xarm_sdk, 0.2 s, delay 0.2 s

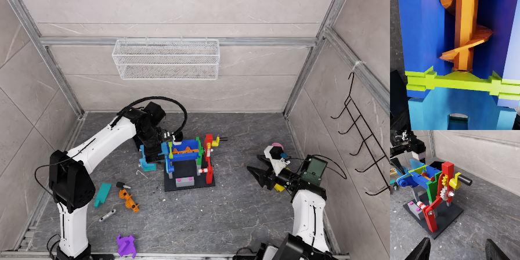R 287 -287 217, 65 72 -25, 74 -67 0, 60. L 376 70 154, 13 -19 -97, -98 -18 -9, 92. Camera -115 -77 873, 65 1 -76, 1 -100 0
right.set_servo_cartesian([287.0, -286.6, 217.2, -179.1, -75.8, 46.8])
right.set_gripper_position(542)
left.set_servo_cartesian([375.5, 70.2, 154.4, -174.7, -12.3, -80.4])
left.set_gripper_position(833)

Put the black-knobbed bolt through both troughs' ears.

right.set_servo_cartesian([286.9, -286.5, 217.3, -178.8, -75.8, 46.6])
right.set_gripper_position(545)
left.set_servo_cartesian([372.7, 76.6, 182.1, -173.5, -13.0, -82.8])
left.set_gripper_position(830)
